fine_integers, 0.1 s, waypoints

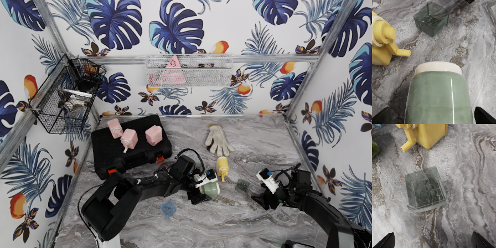R 255 -264 52, 47 52 -71, 67 -73 -9, 80. L 270 -39 56, 9 -74 -66, -99 -13 2, 86. Camera -96 56 872, 67 -1 -74, -2 -100 0
25484,-26354,5198,-24537,-9046,-9576,7962,27013,-3858,5647,18460,-16087,8169,8589

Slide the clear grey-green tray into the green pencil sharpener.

25315,-25695,5924,-22021,-11563,-10564,7961,26989,-3843,5830,18436,-16025,8235,8506
